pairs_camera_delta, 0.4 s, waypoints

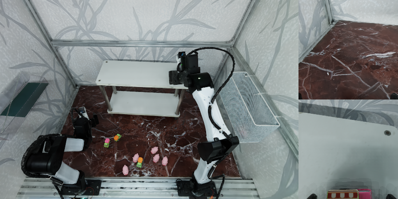R 152 -127 767, -11 -25 96, 99 -11 8, 70. L -406 106 932, -34 -51 79, 94 -22 26, 91. Camera 894, 0 -62 -78

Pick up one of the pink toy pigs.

R: position x=+7 y=+17 z=-26 rotation rx=-3.7 ry=+1.6 rz=+0.9 grip=+1 | L: position x=+0 y=+0 z=+0
